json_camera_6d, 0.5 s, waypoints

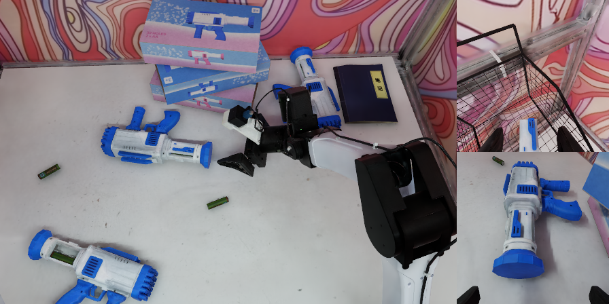R -3 -20 841, -88 6 47, 17 -88 44, 92. L -533 -229 598, -79 -24 57, 53 -73 43, 48. Camera 795, 2 -49 -87
{"right": {"position": [-0.003, -0.020, 0.841], "rotation": [-0.439, -0.466, -0.768, 0.174, -0.883, 0.436], "gripper": 0.092}, "left": {"position": [-0.533, -0.229, 0.598], "rotation": [-0.309, -0.641, -0.702, 0.534, -0.728, 0.430], "gripper": 0.048}}

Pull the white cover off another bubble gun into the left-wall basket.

{"right": {"position": [-0.009, 0.001, 0.854], "rotation": [-0.432, -0.509, -0.745, 0.148, -0.854, 0.498], "gripper": 0.092}, "left": {"position": [-0.533, -0.228, 0.597], "rotation": [-0.311, -0.644, -0.699, 0.533, -0.727, 0.432], "gripper": 0.048}}
